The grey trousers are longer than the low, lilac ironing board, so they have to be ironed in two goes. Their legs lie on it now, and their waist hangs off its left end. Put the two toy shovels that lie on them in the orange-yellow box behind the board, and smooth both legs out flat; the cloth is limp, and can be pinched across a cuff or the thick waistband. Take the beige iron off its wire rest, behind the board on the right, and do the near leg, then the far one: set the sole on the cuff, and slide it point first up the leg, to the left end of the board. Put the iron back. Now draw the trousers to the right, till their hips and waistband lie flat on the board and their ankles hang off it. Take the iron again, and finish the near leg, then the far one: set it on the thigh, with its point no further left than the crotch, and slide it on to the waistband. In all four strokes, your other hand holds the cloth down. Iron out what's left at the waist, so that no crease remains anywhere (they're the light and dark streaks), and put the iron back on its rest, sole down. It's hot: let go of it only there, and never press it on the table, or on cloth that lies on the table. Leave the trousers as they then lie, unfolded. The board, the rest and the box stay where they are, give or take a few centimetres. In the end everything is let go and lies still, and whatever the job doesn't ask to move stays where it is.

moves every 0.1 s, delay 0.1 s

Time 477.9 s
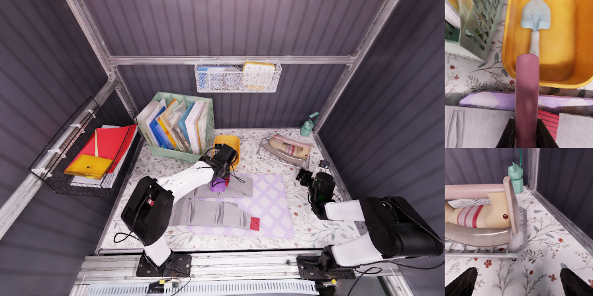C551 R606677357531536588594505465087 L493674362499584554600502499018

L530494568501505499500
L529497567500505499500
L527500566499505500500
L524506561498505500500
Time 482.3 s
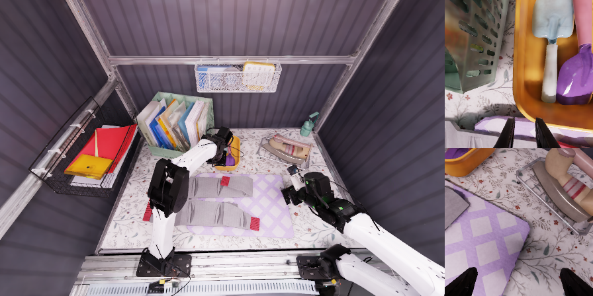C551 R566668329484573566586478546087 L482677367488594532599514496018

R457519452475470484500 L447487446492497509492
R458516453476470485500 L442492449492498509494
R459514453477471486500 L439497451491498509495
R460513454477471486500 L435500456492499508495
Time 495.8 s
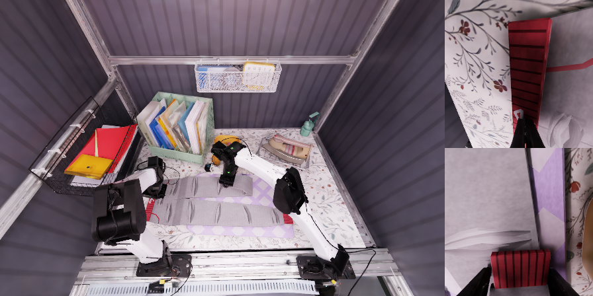C551 R501690349491600500523502597058 L410695331462593502592538495000

L504510492
L504510492
L504510492
R503489500500500501500 L504510492
R507477499500500503500 L504510492
R515461499500500505500 L504510492
R523444499500500507500 L504510492
R535435497500500508500 L504510492
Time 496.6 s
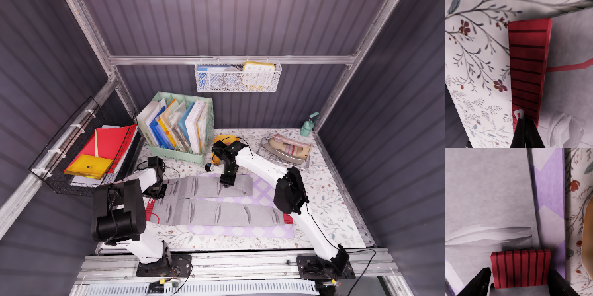C551 R503686348488599498522504598058 L410695331462593502592538495000

R544435496501500508500 L504510492
R551447492499499508500 L504510492
R549460486497497508500 L504510492
R548472483496495509500 L504510492
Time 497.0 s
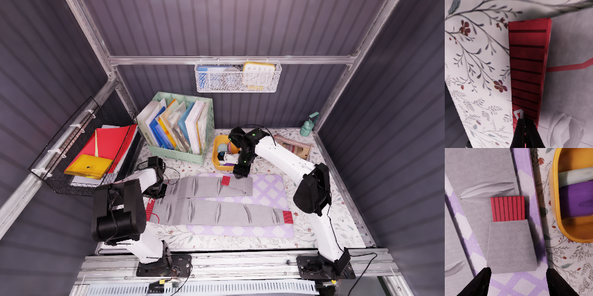C551 R520669350483599501526503597057 L410695331462593502592538495000

R548479483496494509500 L504510492
R548484483497492510500 L504510492
R548488486499492511500 L504510492
R547495486500490512500 L504510492
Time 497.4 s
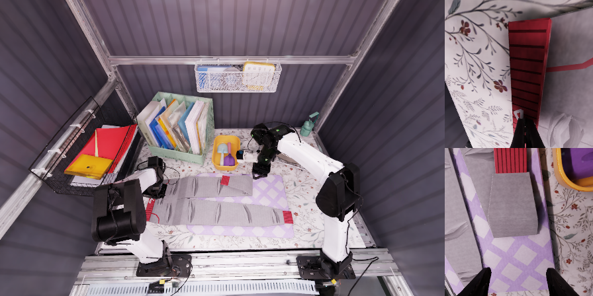C551 R539666347479598495524510597057 L410695331462593502592538495000

R544501486500489512500 L504510492
R541509487502488512500 L504510492
R539515488503487512500 L504510492
R534521488505486512500 L504510492
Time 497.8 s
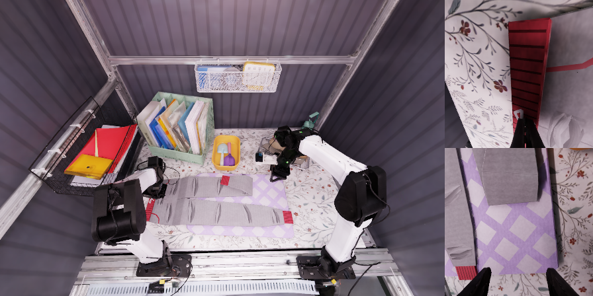C551 R557671344473596491518514597057 L410695331462593502592538495000

R529523491507485512500 L504510492
R519523494509486512500 L504510492
R512521496510488511500 L504510492
R505521498511490510500 L504510492
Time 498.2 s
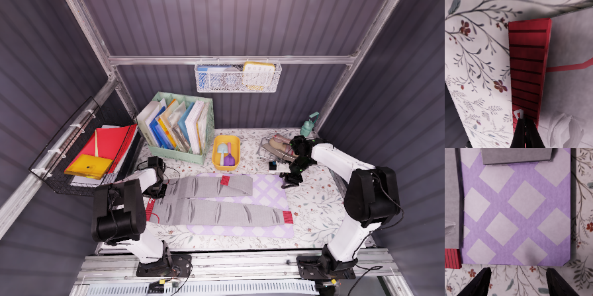C551 R569682341467594491509513599057 L410695331462593502592538495000

R503521499512492510500 L504510492
R501519500511494509500 L504510492
R500517501511495509500 L504510492
R497507503509496508500 L504510492
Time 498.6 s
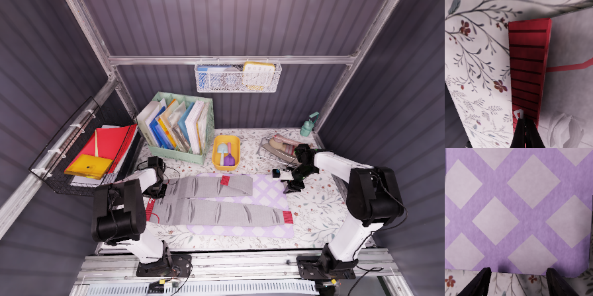C551 R572691340463593495503507600057 L410695331462593502592538495000

R494501501507497507500 L504510492
R494499500504497504500 L504510492
R494499499504498504500 L504510492
R494499498503498504518 L504510492
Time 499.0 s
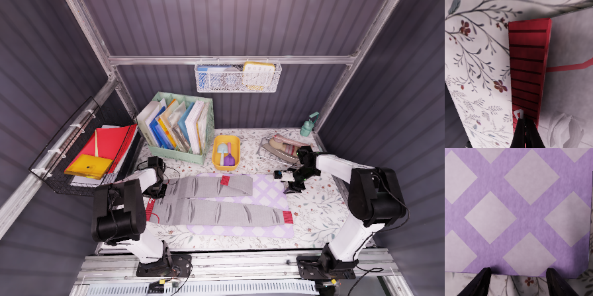C551 R572692342461592500502501600057 L410695331462593502592538495000

R495499494500499503518 L504510492
R495498494500499503511 L504510492
R496498497 L504510492
R496498497 L504510492
